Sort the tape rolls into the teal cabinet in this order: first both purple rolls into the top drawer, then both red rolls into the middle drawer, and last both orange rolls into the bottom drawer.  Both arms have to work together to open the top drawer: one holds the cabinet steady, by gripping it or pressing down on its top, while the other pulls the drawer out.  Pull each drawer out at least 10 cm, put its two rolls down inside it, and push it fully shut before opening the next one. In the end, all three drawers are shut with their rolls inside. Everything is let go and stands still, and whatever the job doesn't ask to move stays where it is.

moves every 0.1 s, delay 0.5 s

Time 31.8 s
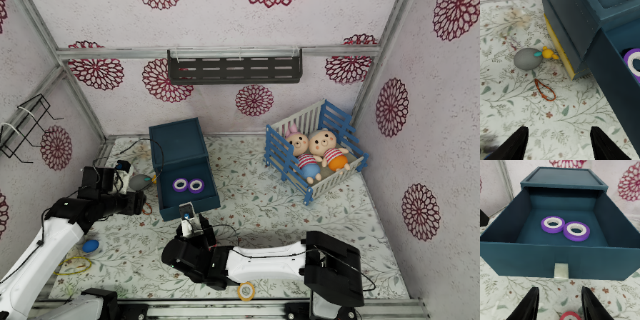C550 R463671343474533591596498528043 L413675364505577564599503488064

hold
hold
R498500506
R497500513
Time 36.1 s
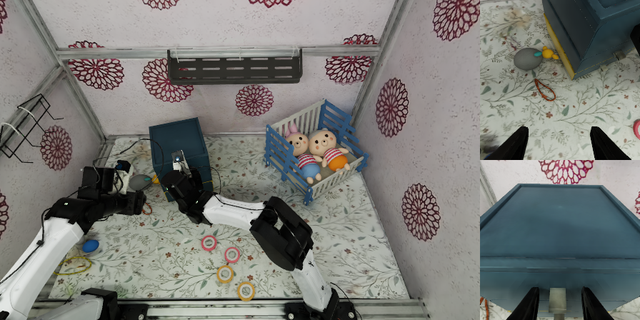C550 R450671389475533591596500527043 L413675364505577564599503488064

R534488471498497501500 L515508495499508500500
R554489476497495501500 L532519490498517501504
R565495477495492500500 L547525486499525501500
R576501479493490498500 L561532483499533501507
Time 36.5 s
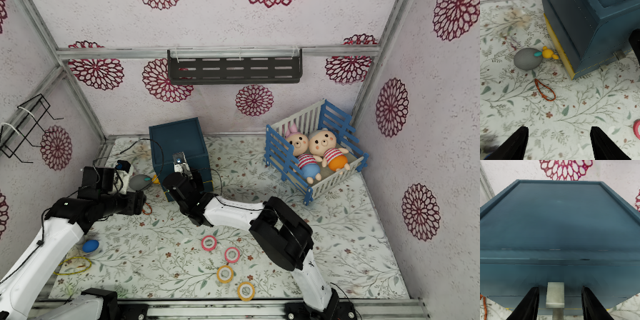C550 R451674387475534591596499527043 L413675364505577564599503488064

R575503478492488497500 L568533482499538501505
R570505475492486497500 L573534483499540501507
R566510472491484496500 L574535483499541500500
R556516472491484494500 L573535482500540500506
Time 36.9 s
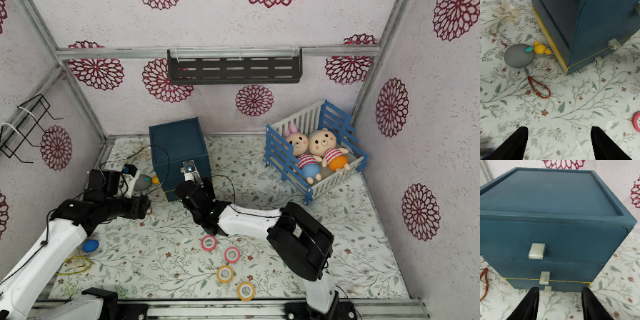C550 R462674379472537588595499531043 L419679362510579560598504479066

R546519472490485494500 L572533483500539499500
R529520473491486494500 L564527485501535498505
R519521475491488495500 L557521488501531497500
R508519478493491495500 L544510494502523495500
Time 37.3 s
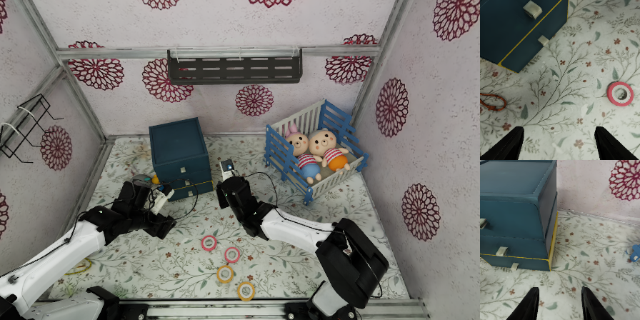C550 R489672377467542584593502536043 L440693354528584547582505443074

R503517480494493496500 L537502498502518495500
R500514482495495497500 L526494502503511494500
R501513484496497497500 L518492502502507495500
R503512486496498497500 L512492502502504496500
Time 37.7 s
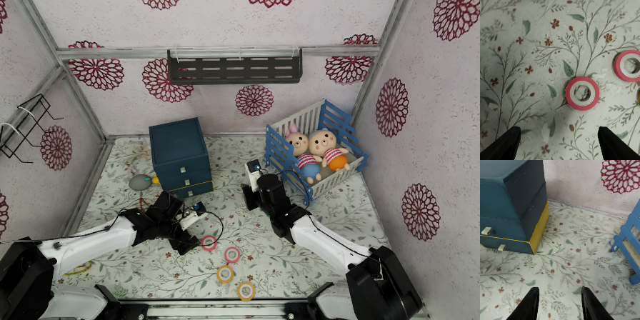C550 R506673375461546580590502543043 L461707347539587529554503416080

R503512486496498497500 L510493501501503496500
R503510489497499498500 L510493501501502496500
R501506493 L510493501500502497500
R500503496 L508494501500502497500
